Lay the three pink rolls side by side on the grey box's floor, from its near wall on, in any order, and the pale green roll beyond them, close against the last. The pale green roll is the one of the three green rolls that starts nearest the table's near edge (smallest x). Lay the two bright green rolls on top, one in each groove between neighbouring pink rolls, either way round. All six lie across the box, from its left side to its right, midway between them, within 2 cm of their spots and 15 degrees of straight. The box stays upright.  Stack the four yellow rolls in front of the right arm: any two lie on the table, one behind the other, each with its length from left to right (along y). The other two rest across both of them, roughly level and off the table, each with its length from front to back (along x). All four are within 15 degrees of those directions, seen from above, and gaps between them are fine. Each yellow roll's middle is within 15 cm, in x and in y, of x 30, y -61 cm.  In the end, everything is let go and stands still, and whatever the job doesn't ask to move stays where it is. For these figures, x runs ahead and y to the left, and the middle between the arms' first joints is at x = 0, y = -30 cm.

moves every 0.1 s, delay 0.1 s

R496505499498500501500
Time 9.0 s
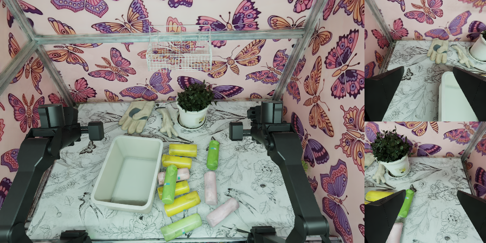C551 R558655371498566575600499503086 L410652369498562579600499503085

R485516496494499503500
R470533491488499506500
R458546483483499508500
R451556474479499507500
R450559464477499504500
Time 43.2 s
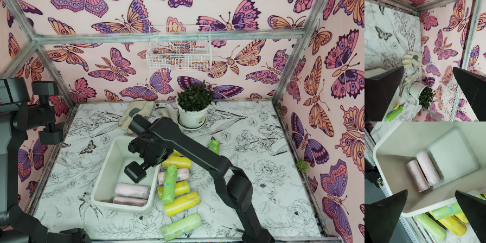C551 R463678334463592490558531576080 L399628370499563578501422563085

R505499500499505500500
R503499499499505500500
R504498500498507500500
R505500499498508500500
R505500499498507500500
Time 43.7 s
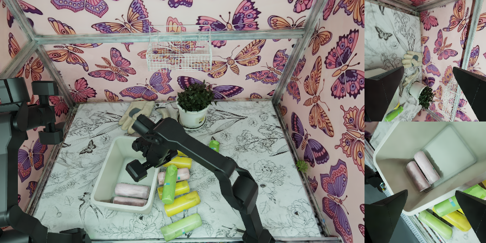C551 R465677334462592492565533569080 L399628370499563578501422563085

R504501499499506500500
R503499500499506500500
R504500499498507500500
R504499499498507500500
R505500499498508500500
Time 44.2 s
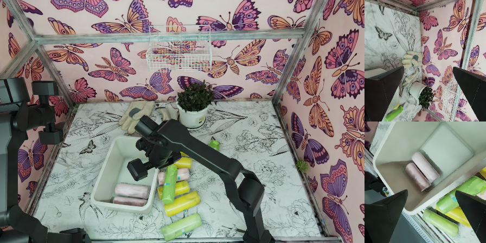C551 R467676333461592494573535559080 L399628370499563578501422563085

R505500499498508500500
R504501499499505500500
R503500500499505500500
R504499500498506500500
R503500500498505500500
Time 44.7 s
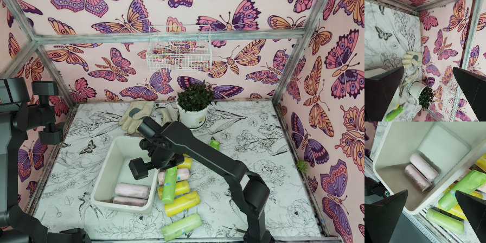C551 R469676333460592496579536550080 L399628370499563578501422563085

hold
hold
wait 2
R503502501500502500500
R509505502498508500500
R518511504496516500500
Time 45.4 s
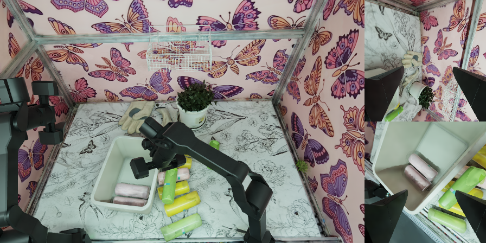C551 R470676333460592497581537547080 L399628370499563578501422563085

R526517504494523500500
R531522503493526500500
R533523501493526500500
R531523499494525500500
R526519498495520500500
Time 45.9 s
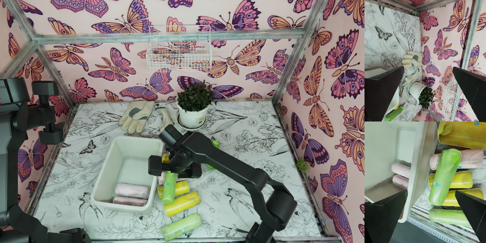C551 R486686334461592505592539503080 L399628370499563578501422563085

R516513498496513501500
R507506499499505500500
hold
hold
hold
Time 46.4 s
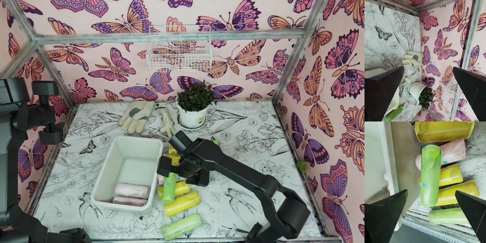C551 R490689334461592507592539492080 L399628370499563578501422563085

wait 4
R499504504499500500495
R497509508498500501495
R495512508498500500492
R494512505498500500495
R494513503
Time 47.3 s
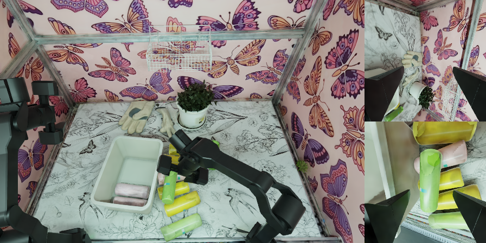C551 R488693336462592505592539491063 L399628370499563578501422563085

R494514501499500500505
R494515500
R493514500
R493514501
R493514500
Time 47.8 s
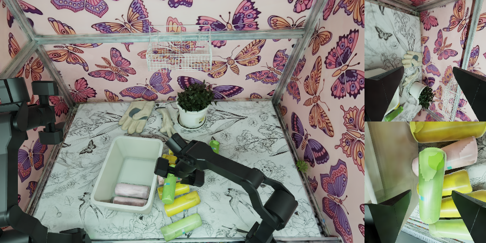C551 R485700337461592504592539490068 L399628370499563578501422563085

R494515501
R496510500
R498506500
R499504500
R499503500500500500495
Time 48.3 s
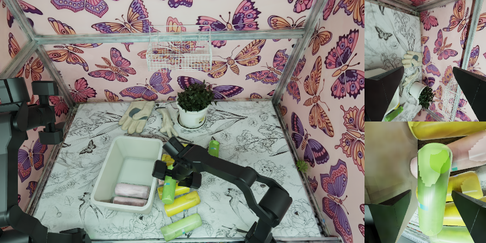C551 R484704337461592504592539490068 L399628370499563578501422563085

R499502500500500500495
R500501500500500500490
R500501499499500500490
R501500500500500500495
R500499501500500500490
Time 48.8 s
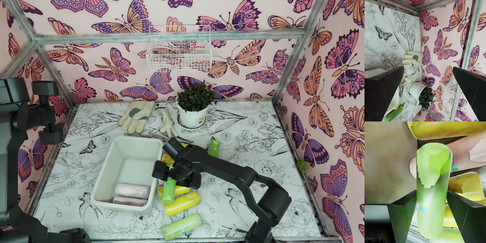C551 R483705337461592504592539490050 L399628370499563578501422563085

R503494500500499500490
R506489500500498500490
R507488500500497500490
R507487500501496500495
R509488499501495500490
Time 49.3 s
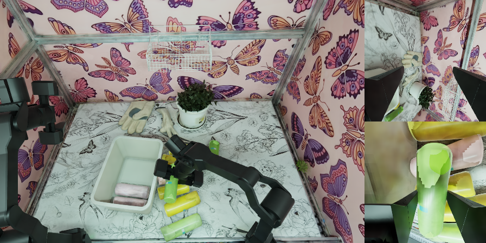C551 R486701337462592503592538493043 L399628370499563578501422563085

R509488499501494500495
R510489498502491500495
R510489498502489500495
R511490497502489500505
R510492497502490500500
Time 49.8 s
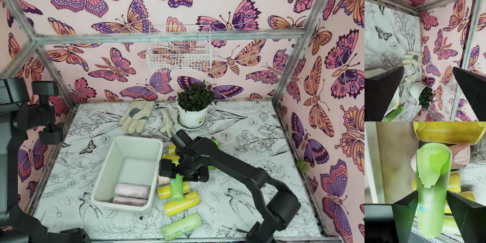C551 R491695336462592499592538508042 L399628370499563578501422563085

R508494497502491500500
R504496499501495500500
R501498500
hold
hold
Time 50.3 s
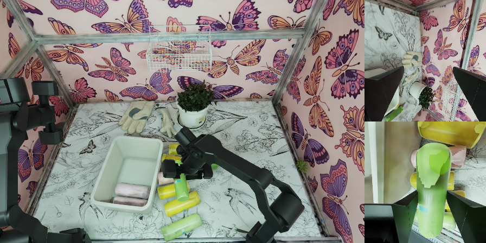C551 R493694336462592498591538516042 L399628370499563578501422563085

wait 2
R501501500
R506503502500498499500
R513506503501495498500
R519508504502492498500
R524511503503490497500
R528511504503489497500
R530512503503487497500
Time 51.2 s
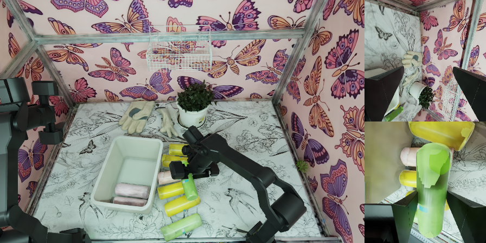C551 R503698338465594496589534529042 L399628370499563578501422563085

R533513502502486497500
R534514499502485498500
R534513496502485499500
R533512495502486499500
R530511494501486500500
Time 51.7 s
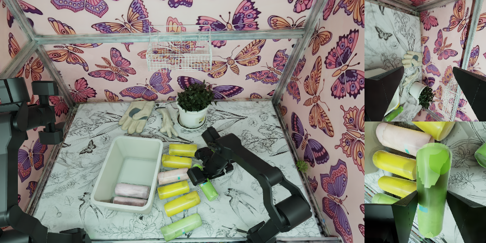C551 R518703338469595491581531549042 L399628370499563578501422563085

R528510493501486500500
R525509492501487501500
R521508492500489501500
R516507492500491501500
R512504494500493501500
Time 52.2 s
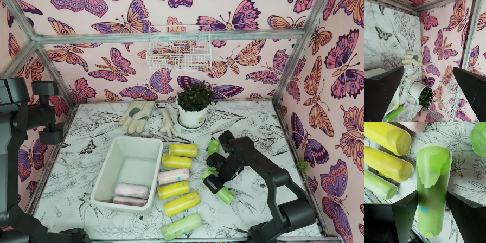C551 R530708334470594485568532566042 L399628370499563578501422563085

R507502496500496501500
R503501499
hold
hold
hold
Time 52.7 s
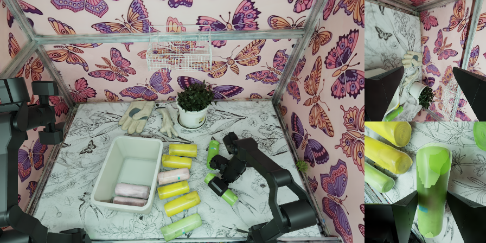C551 R533708333469594484564533569042 L399628370499563578501422563085

hold
R500506500
R501512499
R500515499
R500515500
R500515500
R500511499
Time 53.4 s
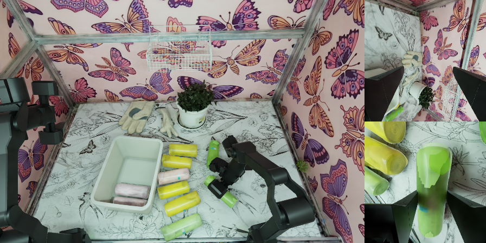C551 R533715333469594484564533569042 L399628370499563578501422563085

R500507499
R500505500
R501503500499500499514
R500502499499500499509
R500501500
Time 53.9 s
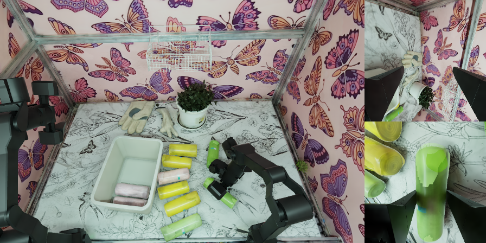C551 R533717333470594483565533569056 L399628370499563578501422563085

R500500500500500500495
R501495501501499500500
R503490503502498501500
R502486503503496502500
R502485502503494502500
